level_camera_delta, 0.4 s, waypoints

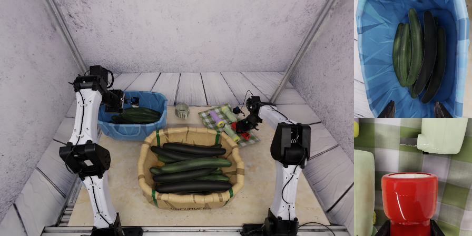R 371 763 577, -11 97 22, 90 0 44, 36. L -255 541 550, 24 86 45, -7 47 -88, 39. Camera 803, 0 75 66, 100 1 0

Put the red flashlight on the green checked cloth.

R499499499500499501512 L500500500500500500501
